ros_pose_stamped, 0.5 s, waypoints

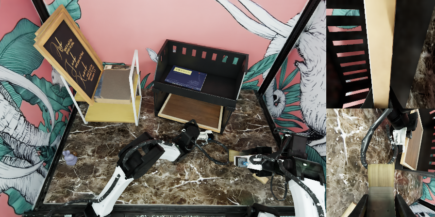R 204 -270 187, 52 39 -76, 83 -3 56, 37. L 450 -102 69, 92 -30 -25, -23 8 -97, 15. Camera -120 52 880, 63 0 -77, 1 -100 0
right_pose: {position: {x: 0.2036, y: -0.2697, z: 0.1871}, orientation: {x: 0.633, y: 0.692, z: 0.341, w: 0.066}}
right_gripper: {position: 0.0373}
left_pose: {position: {x: 0.4500, y: -0.1023, z: 0.0694}, orientation: {x: -0.461, y: 0.640, z: -0.496, w: 0.362}}
left_gripper: {position: 0.0152}

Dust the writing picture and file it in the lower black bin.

right_pose: {position: {x: 0.2035, y: -0.2697, z: 0.1871}, orientation: {x: 0.633, y: 0.692, z: 0.341, w: 0.066}}
right_gripper: {position: 0.0000}
left_pose: {position: {x: 0.4275, y: -0.0913, z: 0.0606}, orientation: {x: -0.459, y: 0.652, z: -0.487, w: 0.355}}
left_gripper: {position: 0.0466}
